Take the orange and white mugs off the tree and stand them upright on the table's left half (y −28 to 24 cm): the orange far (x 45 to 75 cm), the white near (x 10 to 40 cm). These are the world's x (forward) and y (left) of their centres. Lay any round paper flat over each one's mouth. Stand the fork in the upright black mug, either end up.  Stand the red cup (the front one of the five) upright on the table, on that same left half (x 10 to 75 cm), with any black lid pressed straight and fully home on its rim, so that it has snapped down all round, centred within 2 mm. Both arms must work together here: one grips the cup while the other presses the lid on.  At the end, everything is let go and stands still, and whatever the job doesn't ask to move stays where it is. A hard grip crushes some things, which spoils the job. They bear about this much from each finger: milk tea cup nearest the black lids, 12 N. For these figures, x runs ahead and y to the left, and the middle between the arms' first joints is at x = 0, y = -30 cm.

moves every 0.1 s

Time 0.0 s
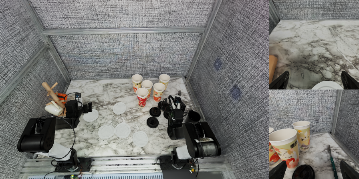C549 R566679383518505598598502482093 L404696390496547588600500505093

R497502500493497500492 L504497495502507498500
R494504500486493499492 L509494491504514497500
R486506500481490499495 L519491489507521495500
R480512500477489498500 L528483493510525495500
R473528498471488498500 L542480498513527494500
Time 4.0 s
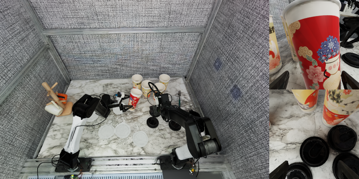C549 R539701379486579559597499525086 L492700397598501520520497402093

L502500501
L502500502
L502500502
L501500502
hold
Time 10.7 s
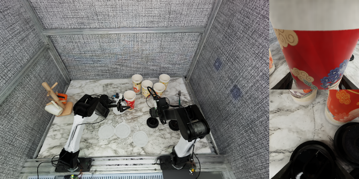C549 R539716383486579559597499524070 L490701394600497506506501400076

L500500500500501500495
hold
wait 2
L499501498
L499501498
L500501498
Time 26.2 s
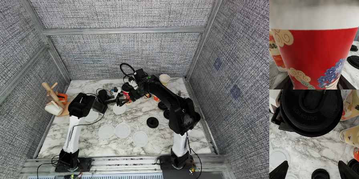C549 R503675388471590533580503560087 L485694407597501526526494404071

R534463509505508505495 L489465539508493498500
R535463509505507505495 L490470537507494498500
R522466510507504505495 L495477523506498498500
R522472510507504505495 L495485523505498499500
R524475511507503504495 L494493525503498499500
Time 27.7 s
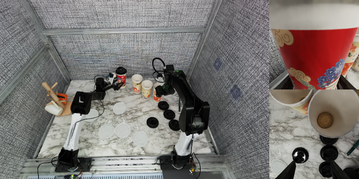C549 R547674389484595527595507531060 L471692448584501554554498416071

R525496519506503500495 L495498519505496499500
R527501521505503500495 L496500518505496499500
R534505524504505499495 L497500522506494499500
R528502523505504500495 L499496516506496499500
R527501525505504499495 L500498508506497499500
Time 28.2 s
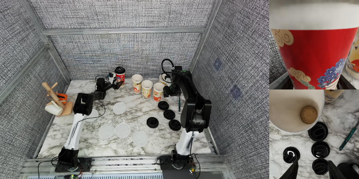C549 R559679390487596523597508521051 L467699456577503563563496423071

R529500527506505498495 L502498504507498499500
R536503530506507498495 L503499503508498499500
R530500528507505498495 L505496501508500499500
R531501530507506497495 L506499499507501499500
R531501534508506496495 L508503497505503499500
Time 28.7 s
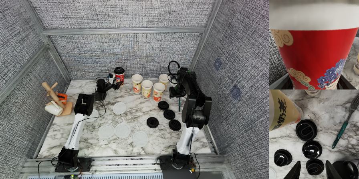C549 R569685392491598518599507511043 L465701459574501568568499426071

R536505537507509496495 L508506496504503499500
R530502533508507497495 L509506495503504499500
R532504533507509496495 L509506494502504499500
R532505535507511496495 L509506494501504499500
R536509539506514495495 L509506494501504499500
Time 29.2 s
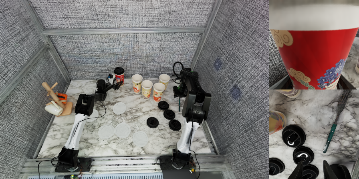C549 R579692397495599515600505500034 L465701459573499568568501427071

R537514537505516495500 L509506494501504499522
R533513534505516495500 L509505494501504499522
R527509531505514495500 L509502494501504499513
R523503531507512495500 L507492496503504499500
R520501528508509496500 L505486497504503499500
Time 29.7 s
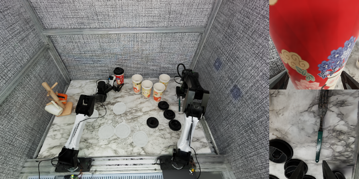C549 R588700402500600510598501483032 L465706459573500568568499427092

R517501525508506497500 L504486498504503499500
R515501524508504497500 L504490498502502499500
R514500526508503497500 L503492498
R513500527509502496500 L502494499
R514499526509502496500 L501495500
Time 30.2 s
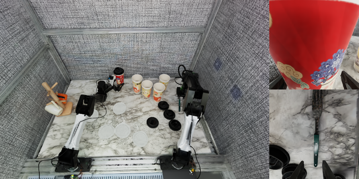C549 R590704403501600508598500478032 L466704458575498566566500425092

R514499525509502497500 L500496500
R513498525509502497500 L499496501
R512496525510502497500 L499496501
R510493524510501497500 L499496500
R510492524510501497500 L499496501
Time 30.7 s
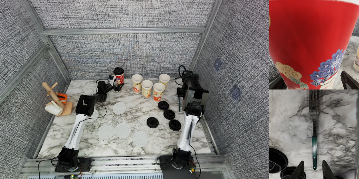C549 R591705404502600507597500477032 L466704458575498566566500425092

R509492523510500497500 L500496500
R509492523510500497500 L500496500
R509493520508500497500 L500496500
R506495515506500498500 L499496501
R504498508503500499500 L500496500
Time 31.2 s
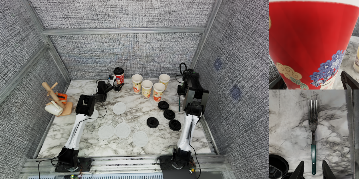C549 R593703409504599515597500476032 L466703458575498566566500425092

R501501502 L499497500
hold
L500502500
L500505500
L500506500
L499506500
L500505500
L500505499
L500504499
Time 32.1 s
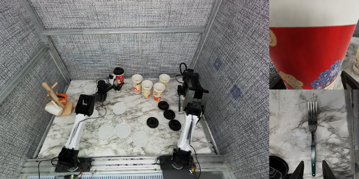C549 R593704409504599516597500476032 L466702458575498566566501425092

L500504500
hold
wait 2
R498514495 L495497496
R497528491500499500500 L491493493
R497539491 L482487484
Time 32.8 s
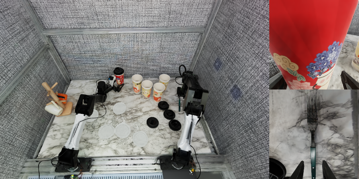C549 R592710407503599512597500476032 L466706456575502566566498425092

R498536495 L474473478504501500500
R501516507506498498500 L476466485507500499500
R502512509506498498500 L480466492508494498500
R501512507504498499500 L486475496505489497500
R500511503 L489487492501484496500
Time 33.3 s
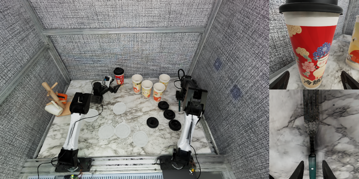C549 R593717407504599515597499477032 L458701450571502570570497429092

R499510500 L486488495500480495500
R499509499500499500495 L485484494500477495500
R498508497500499500495 L482479494501475494500
R498506497499499501490 L476476493502473494500
R499503499500499500490 L471476492502471494500
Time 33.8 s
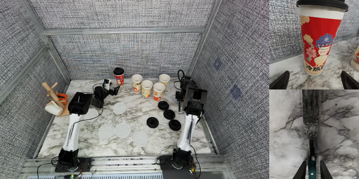C549 R593719407504599516597499477022 L454703444551506586586490449092

R499492501506498500490 L468478490502470494500
R499482502512497500491 L466480488501470494500
R500469505518495500492 L464480486502470494500
R502455509522495499494 L461480485501469494500
R504441517528494499494 L459480483502469494500
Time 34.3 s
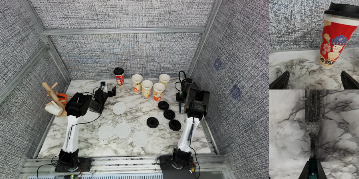C549 R592717404503597526598502481012 L445701437521510597597485481092

R505429523532493498495 L458481482501469495500
R505424522534493498505 L457482480501469495500
R505425517534492497500 L456484479501469495500
R503442514526494498500 L466488485502477496500
R502443508525493498500 L465491484501477496500
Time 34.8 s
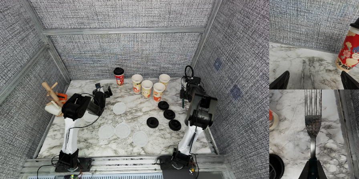C549 R594699407502585553599506488012 L432697430490511599598482512092

R502441505527493498500 L464494482500476496500
R501448501523494498500 L470494483500481497500
R503441498525494498500 L469493483500480497495
R503438496528493497500 L466494481499478496495
R501446493524494498500 L470497483498481497494
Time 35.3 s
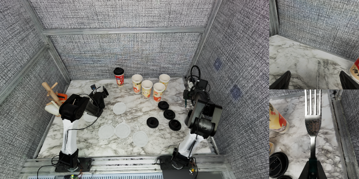C549 R596689402499572569599508494012 L422695424467512594591479535087

R501444488526493497500 L468498482498480497500
R500442487527492497500 L466500480498479497500
R499448485525493497500 L468502481498480498500
R500446482526493496500 L467502480497479498500
R499446479528492495500 L464501480498478497500
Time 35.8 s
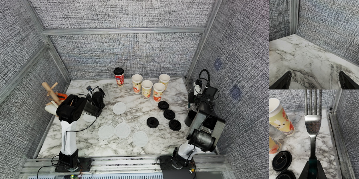C549 R598678393496556583600509499012 L413694419449515585581476553085

R498452479525492496500 L466501482498480498500
R498452476526491495500 L461502481498478497500
R496452474528490495500 L458503480497476497500
R495458477525491495500 L463502482497479498500
R494460475527490494500 L461500483498477498500
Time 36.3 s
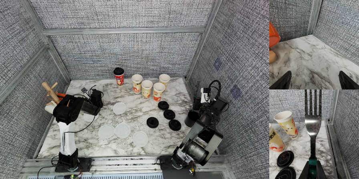C549 R601672380493535593600509504012 L402695413432520570566476571085

R494460473529489493500 L458499484499475497500
R493469470527490494500 L453499484500472496500
R494473472524491493500 L450500482499470496500
R491472485519491492500 L451502482499470496500
R491471494514492492500 L453504482498470497500
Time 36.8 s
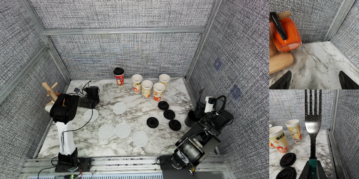C549 R601670370489514598599507510012 L386694410415525547540470587085

R492474500510494493500 L466507483497477499500
R494480501507496495500 L469513483495479500500
R495485500505497497500 L472521482492481500500
R496488500504497497500 L472522485491482500500
R497490500503498498500 L475518485492485501500
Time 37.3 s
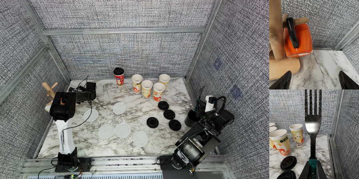C549 R600665370485508599599503514012 L376694409409529528518466593085

R498493500 L479515485493488502500
R499495500 L483514486493490503500
R500496500 L484513489493491503500
R500497500 L484511491494492503500
R500498500 L483510491494492503500
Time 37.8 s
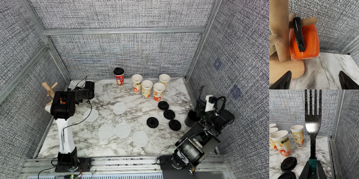C549 R600664370485507599599502515012 L372697408407532520509467594085

L483510492494493503500
L485510493494494503500
L489510493493495504500
L492510493493496504500
L494509494494497504500
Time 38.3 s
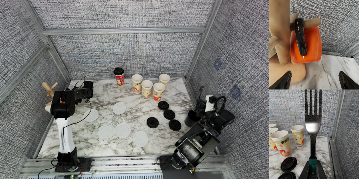C549 R600664370485507599599501515012 L369697407407533516505468594085

L494508493494497504500
L494507494494497504500
L494506494495497504500
L495503496497498503500
L497500497
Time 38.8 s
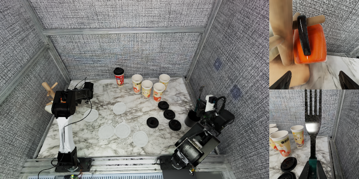C549 R600664370485507599599501515012 L368700406406531513504472596085

L499498499
hold
hold
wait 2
R500514496 L493502499500497500500
R501528492 L487504497499494500500
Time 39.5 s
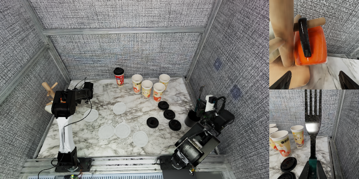C549 R600665370485506599599501515012 L367699406405530511503472596085

R501543490 L482505498499493500500
R500548488 L481506497499494500500
R498534491501499497500 L486506496499497500500
R498523491503498494500 L490504498499498500500
R498517493504498493500 L493504500
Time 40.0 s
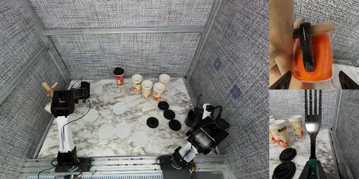C549 R601681366486509599599506513012 L361700405405530505496472596085

R498520492503498495500 L494505500
R496517494502498496500 L495505501499499500500
R496512494503498496500 L494506501
R496509495503498496500 L494506501
R496511495502498497500 L494504502499499500500
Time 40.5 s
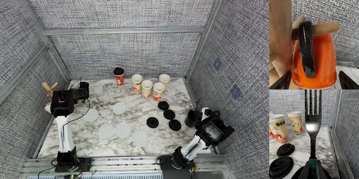C549 R601687365486507599599503514012 L358701405405529504495472596085

R495510495 L495503502
R496507496 L495503502
R495506496 L493503501499499500500
R496504497 L491503501499498500500
R496505497 L490504501
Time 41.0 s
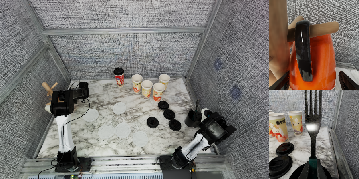C549 R601688364486506599599501514012 L357701406404529503495471596085

R496505497 L492504500
R496506497 L495504499
R496505497 L495504499
R497503498 L495504499
L495504499
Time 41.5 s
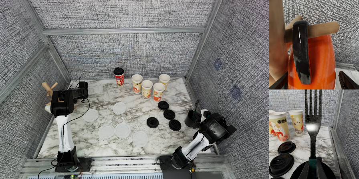C549 R600689364485507599599501515012 L356702406404529503494471596085

L495503499
L496503499
L497502498
L498502498
L499502498
L499502498
L500501499
L500501499
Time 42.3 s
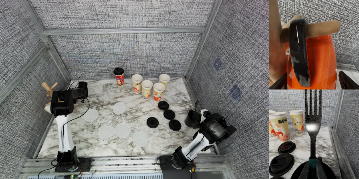C549 R600689364485506599599501515012 L355702406404529502494472596085

R500500500500500500534 L500502498499500500489
R500500500500500500534 L500502496499500500489
R500500500500500500521 L501501497500500500460
L503500499501500500460
L503501499501500500460
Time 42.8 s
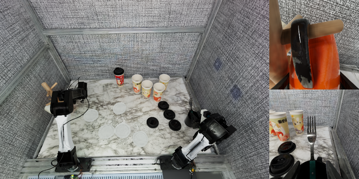C549 R600689364485506599599501515045 L355703405404529501493474596077

L503500499501500500460
L503500499
L502497500
L501495501
L500492502
L500491502
L500491502
L500491502
L500491502
L500491502
L500491502
L500491502
L500492502
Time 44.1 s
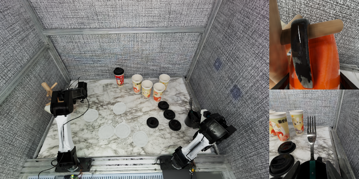C549 R600689364485506599599501515045 L355703405405530501493474596077

L500492502
L500492502
L500492502
L500492502
L500492502
L500493502
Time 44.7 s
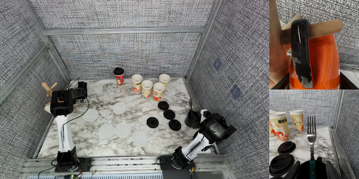C549 R600689364485506599599501515045 L355702405405530501493475597077

L500493502
L500493502
L500494502
L501494501
L501495501
L501496501
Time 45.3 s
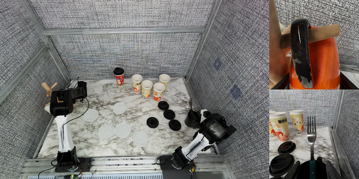C549 R600689364485506599599501515045 L354701405405530501493474596077

L501498501
hold
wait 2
R502496492 L498498504499501500490
R503492485 L495497508497501500490
R504483475 L493496511496501500490
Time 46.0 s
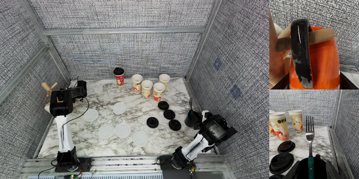C549 R602688360487506599599501513045 L354699407405530502494473596077

R501476469 L491497513497500500490
R498479473499498502500 L492504509495500499490
R482482483498496505540 L493509508494500500490
R470483492498495507540 L495514508493500500490
R462479496498496507529 L495513510493500500490
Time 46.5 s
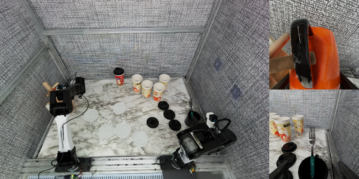C549 R599677352488505599599495512087 L352695411405530502494473596077

R469487498498497507509 L495511508495500500490
R467492502495496509505 L495512507495500500490
R466496505492495511500 L494512508495500500490
R459493507491494511500 L493510512495500500490
R471492506493496507500 L494513508495500500490
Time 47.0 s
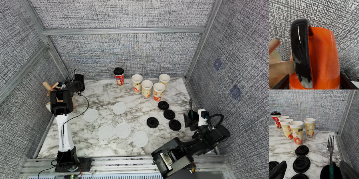C549 R584670352479508597598497521093 L350691416404529503494471595077

R473494507490496508500 L495520505493500499490
R471495509488495508500 L495524505492499499490
R463489511487492506500 L494523509492499499490
R471490507490495504500 L495523506493500499490
R472492507490496504500 L495523504494500499490
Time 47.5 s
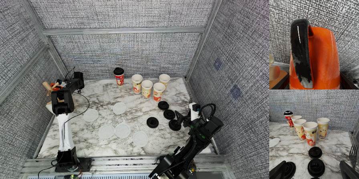C549 R571667356467517593594504533093 L349689420404529503494471595077

R470494509488496505500 L495523505495500499490
R462489512488493504500 L494521509497499499490
R474487509491497502500 L495522508497499499490
R477488510491498502500 L497524503496500499490
R474489512490498503500 L498527499494500499490
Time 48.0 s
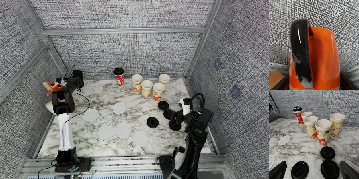C549 R557665359456527586590512543093 L348688423404529503494468595077

R465486515490495503500 L498528498494500499490
R475486512493498502500 L498528498494500499490
R478486514493499502500 L498528498494500499490
R475485516492498502500 L499526498495500499490
R466482518492495502500 L499521498495500499490
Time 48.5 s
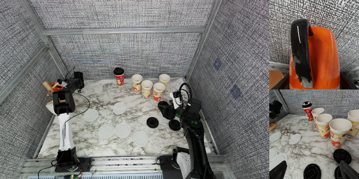C549 R543663364445536576583520551093 L347693422404529502493472596077

R475484514495497502500 L500512499
R476484514495498502500 L502502502500504500490
R473482516494497502500 L504497504502507501490
R463477520494493502500 L506493506504510501490
R473480516496495502500 L506476511508509500490
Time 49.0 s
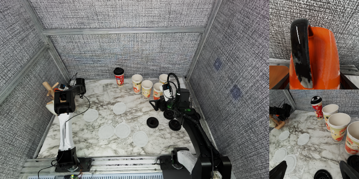C549 R530661371437543565577528557093 L348706419404530503498484599077

R474484515494495502500 L509459518514512500490
R471483515493494503500 L513451521517514501490
R462480519492491503500 L517455519516517501490
R471483514494493503500 L515462520514515500490
R471484513493492503500 L521466520514517500490
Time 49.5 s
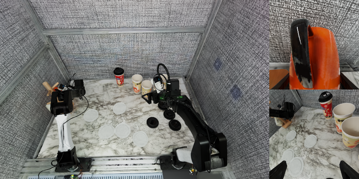C549 R519658378430548554571535561093 L349702418405527514509480598077

R467485513492490504500 L528466520514520499490
R460483515491487504500 L532464518514522499490
R458485515489485505500 L539459518516524500490
R458485513487484505500 L543455518518526500490
R464487508488486505500 L540455517518524500490
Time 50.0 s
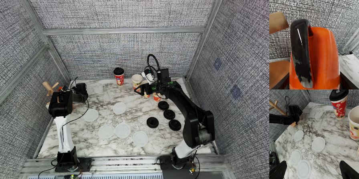C549 R505655388422551536561546565093 L360702417410527533528479594077

R466490504488485504500 L543455516518524500490
R467493501487484504500 L547454514518525499490
R469492501488484504500 L546456512517524499490
R470496498488484504500 L549455511517524499490
R471498493487483504500 L552454510518525499490
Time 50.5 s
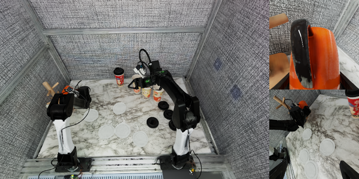C549 R495655394416552516548557566093 L373698414419525553548476585077

R471498492487483504500 L554456507518525498490
R471500489487483504500 L556455505518525498490
R473503485487484504500 L556455505518525498490
R474504483487485504500 L557454503517525498490
R480500483490488503500 L544457507516520497490
